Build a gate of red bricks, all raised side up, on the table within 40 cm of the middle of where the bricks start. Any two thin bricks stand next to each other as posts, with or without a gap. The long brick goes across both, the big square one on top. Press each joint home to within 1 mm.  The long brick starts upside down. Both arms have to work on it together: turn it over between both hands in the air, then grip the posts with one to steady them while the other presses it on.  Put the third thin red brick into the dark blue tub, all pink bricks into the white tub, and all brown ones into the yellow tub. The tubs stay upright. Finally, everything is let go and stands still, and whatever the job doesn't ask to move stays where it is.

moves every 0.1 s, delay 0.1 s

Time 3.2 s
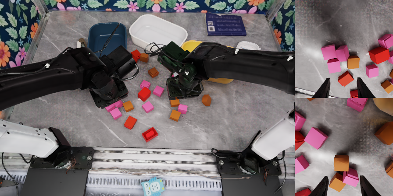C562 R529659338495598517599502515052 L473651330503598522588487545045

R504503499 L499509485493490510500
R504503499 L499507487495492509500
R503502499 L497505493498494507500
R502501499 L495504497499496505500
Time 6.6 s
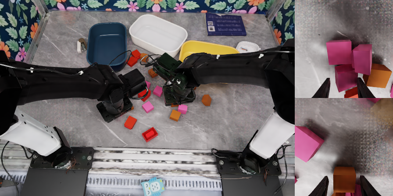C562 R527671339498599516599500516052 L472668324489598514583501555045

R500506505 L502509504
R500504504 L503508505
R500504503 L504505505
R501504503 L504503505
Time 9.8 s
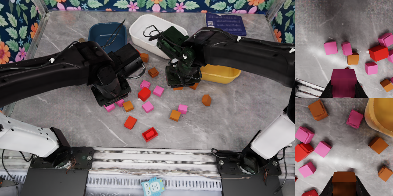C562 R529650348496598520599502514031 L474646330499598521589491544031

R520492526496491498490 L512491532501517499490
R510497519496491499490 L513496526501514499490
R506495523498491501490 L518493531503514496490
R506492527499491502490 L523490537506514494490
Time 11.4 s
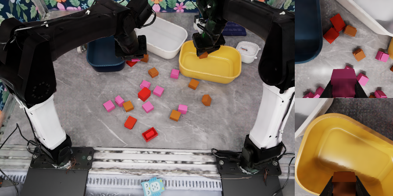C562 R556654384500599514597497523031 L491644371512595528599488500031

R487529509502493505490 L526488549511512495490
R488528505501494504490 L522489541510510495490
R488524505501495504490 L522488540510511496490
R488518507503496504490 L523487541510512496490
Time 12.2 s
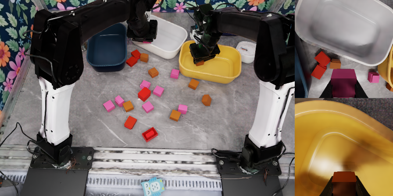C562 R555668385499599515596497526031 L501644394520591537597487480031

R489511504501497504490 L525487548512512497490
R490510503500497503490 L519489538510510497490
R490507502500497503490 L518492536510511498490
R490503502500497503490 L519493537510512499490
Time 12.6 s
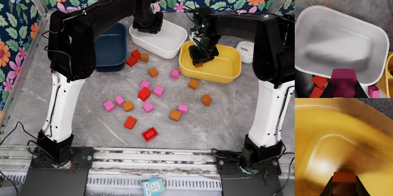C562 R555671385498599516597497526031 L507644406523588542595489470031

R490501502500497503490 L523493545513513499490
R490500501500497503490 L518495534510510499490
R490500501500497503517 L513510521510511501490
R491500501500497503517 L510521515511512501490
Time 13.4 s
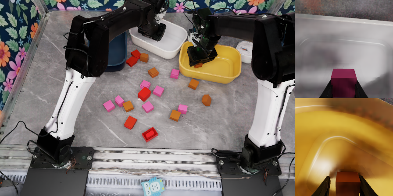C562 R554672385495599515596500528046 L511663416526585546587500451031

R499497503 L513494518514504494490
R500497503 L511490516512503494490
R500498502 L511489515510502494490
L511488513509502494490
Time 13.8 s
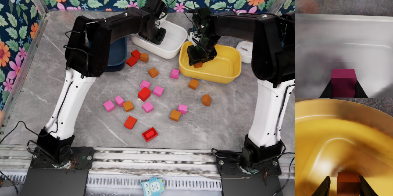C562 R553672386495599516596501528046 L512667417528583549586502449031

L510491512508502494490
L508495510506502495490
L508496509506501495490
L508497509506501495490
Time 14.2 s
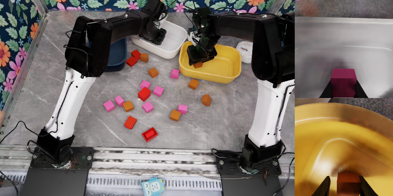C562 R553671386495599516596501528046 L513668418529581551586502448031

L507498508505501496490
L507496508504501496490
L508493509505501496490
L508493509505501496517
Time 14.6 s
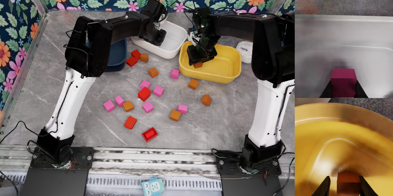C562 R553671386495599516596501528046 L513669418529580552586502448031

L508493509505501496517
L508494508504501496512
L507495507503501496500
L505495505502501497500
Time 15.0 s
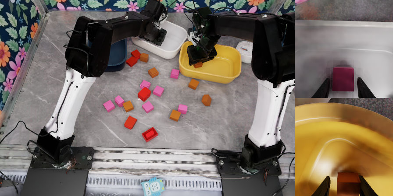C562 R553671386495599516596501528046 L514669419531579553586502448046

L504495504
L502494503
L501495503
L500497501
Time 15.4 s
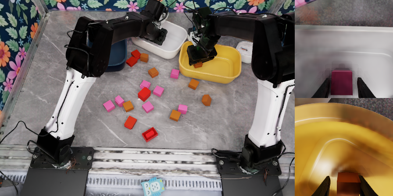C562 R553671386495599516596501528046 L515668420533578554585501448046

L500498501
hold
hold
hold
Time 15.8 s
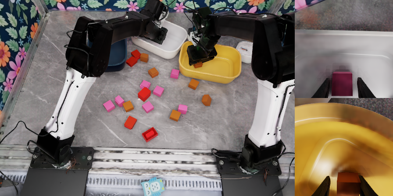C562 R553671386495599516596501528046 L515667421533577555585500448046

L499502498
L499502498
L499502498
L499502498
L499502498
L499502498
L499502498
L499502498
L499502498
L499502498
L499501499
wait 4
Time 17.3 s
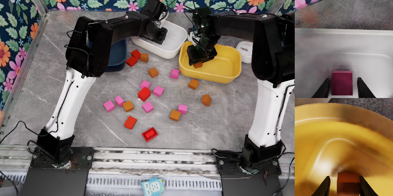C562 R553672386495599516596501528046 L515667421533577554585500448046

R500487499
R500473499
R500451499499503500505 L500487498
R500429501500506500505 L499475497
R495424485499512501500 L497455489497500501505
R491431464497518501500 L497434483495500501505
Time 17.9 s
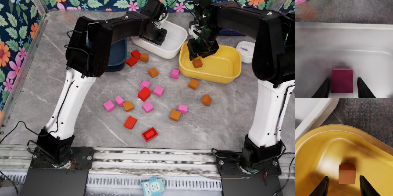C562 R553661388495599516597501525051 L514669419531580551585500448047

R487457447494518500500 L497425476494500501500
R485478444494517499500 L497427468493500501500
R488493446495516498500 L493443460490499502500
R495497463496513498500 L495466466491499502500
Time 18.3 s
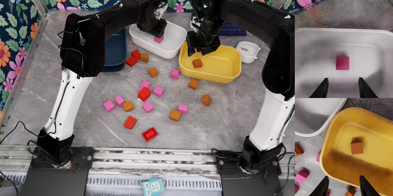C562 R547648375496599514599503512051 L511653414528584546586500448051

R494494468499513499500 L497480461489500503500
R492491468501514499500 L496485458489500504500
R489492459501514499500 L495482452489499504500
R490490471502511500500 L497479462493499502500
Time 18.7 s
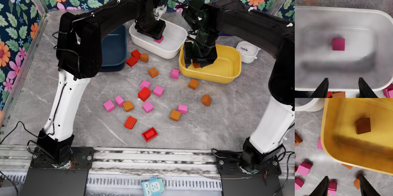C562 R543649361499600510600501501051 L508651402522592533586498449051

R492491471502512500500 L496479462493499502500
R492493469502513499500 L494482461493498503500
R491494461502514498500 L492486454490498504500
R491492471502511499500 L495486463493499503500
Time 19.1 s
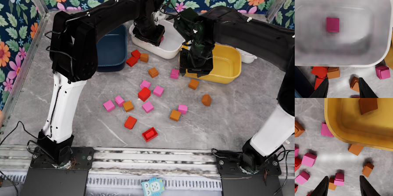C562 R539648352500600510600500493051 L506650392518595526586497449051

R493492471502513499500 L495484463493499503500
R494494468502514499500 L493485460493498504500
R493495460502515498500 L491486453491498505500
R494494468502511499500 L494486463494498504500
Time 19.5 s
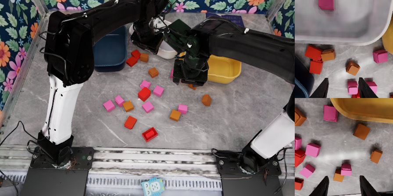C562 R533648340501599511599500484051 L503649379512598516587497450051

R496494471503513499500 L494488463493498504500
R496496469503515498500 L492492462492498505500
R494497462503515497500 L489495454490498507500
R496496470502512498500 L492492463493498505500
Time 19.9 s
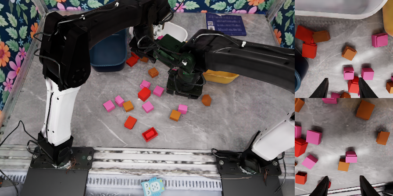C562 R529648331502599512597501476051 L501650371507599509587498451051

R502505481503513498500 L494497470495498504500
R505513489503513498500 L495502478496498504500
R505517491504512498500 L495507480496498504500
R499514493505509500500 L498506483497498503500
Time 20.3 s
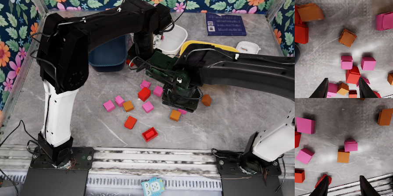C562 R528652323506599511594498467051 L499653362501600502588500452051

R497511496505508501500 L499505485498499502500
R498506500504506500500 L500500491
R500505503504504500500 L501499494
R501506504503503499500 L502498497
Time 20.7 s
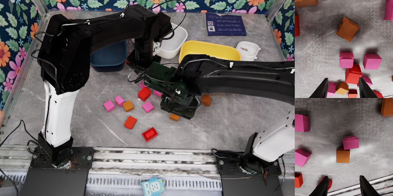C562 R526655321505599513592501461051 L497657359498600498588501452051

R503509503502502498500 L502500497
R504509503502501498500 L503500497
R504510504502501497500 L503500497
R504510504502501497500 L503500498
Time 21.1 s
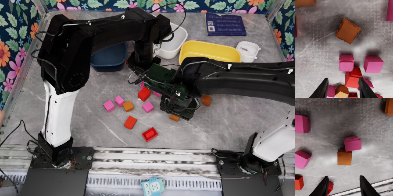C562 R526658321504599513592502460051 L498659359499600499588501453051

R504507504502501497500 L503498497
R505504503502501497500 L502497497
R505501503502501497500 L502496497
R505501503502501497500 L502495496
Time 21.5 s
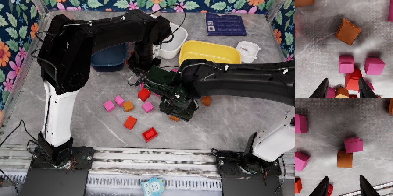C562 R526660322504599514592502460051 L498660359499600499588501453051

R505501503502501497500 L501495496
R506501503502501497500 L501495496
R505501502501501497500 L501495497
R504501501 L501494498
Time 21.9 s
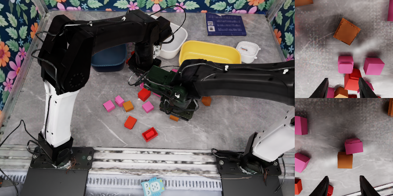C562 R526660322505599515592502460051 L498660358499600499588501453051

R503501500 L500495500
L500495500
L499495500
L499497500
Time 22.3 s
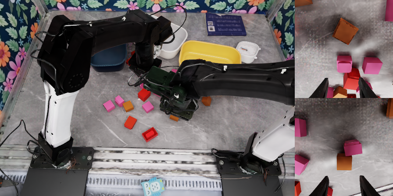C562 R526660322506599516592501460051 L498659358499600500588500453051

hold
hold
hold
hold
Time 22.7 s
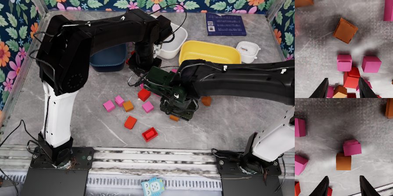C562 R527660322507599515592500460051 L498659358499600500588500453051

hold
R499510502 L500511500
R499519503 L501519500
R499524503 L501524500
R498523505 L503524502
R495517506 L504524503
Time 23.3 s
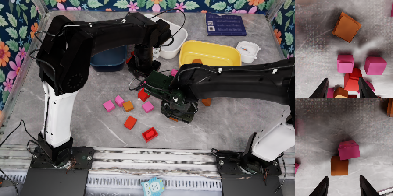C562 R529666322509599514591497460051 L497662357499600499588501453051

R494514507501499503500 L504524503
R495511506 L503523502
R496511505 L502523502
R497510504 L501524501
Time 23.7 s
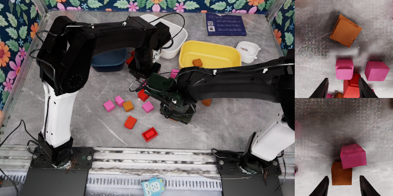C562 R528669323508599514591499459051 L498665357500600501588500453051

R498511504 L500525500
R498511504 L500525500
R498509504 L500523500
R497506503 L500520500
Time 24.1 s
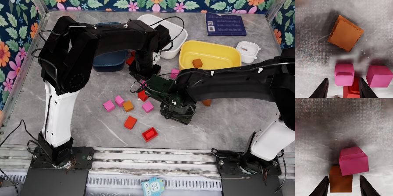C562 R528671323508599514591498459051 L498667358500600501588500453051

R497504502 L500517500
R498504502 L500516500
R499503501 L499516499
R499503501 L499513499
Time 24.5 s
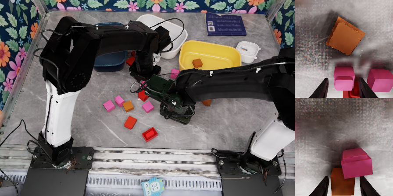C562 R528672324507599515591499459051 L498670358500600500588500453051

L499507499
R499501500500500500468 L501502500500501500468
R500500500500500500468 L501500500500501500468
R500500499500500500483 L500500500500501500483
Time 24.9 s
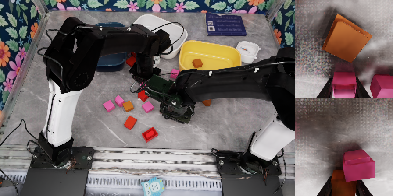C562 R527673324507599515592500460031 L498672358499600500588501453031

R500500499500500500489 L500500500500501500489
R500500500500500500489 L500500500500501500489
R500500499500500500489 L500500500500500500489
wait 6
R501486500 L500485501
R501473500 L500471502
R500450500 L503449512504501498490
R498431501501499502490 L506432522508502495490
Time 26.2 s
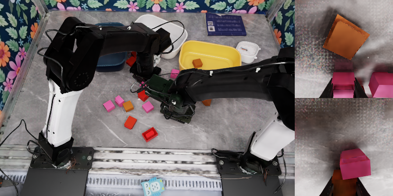C562 R528669324508599514592498460031 L499668359499600500588501453031

R506426511501497502490 L506424531511503494490
R519433518500496499490 L506420535513503493490
R531458525498495497490 L503430537512503493490
R534477528498494496490 L500445535511503495490
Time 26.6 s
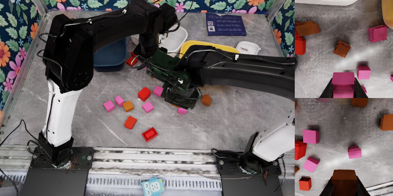C562 R528651329504598518592504461031 L505650368506599510587499450031

R532489529498493497490 L499460532508503497490
R519490521499493500490 L498479521504502499490
R515490523500493502490 L501491526504502499490
R514490527500492502490 L503496532505503498490
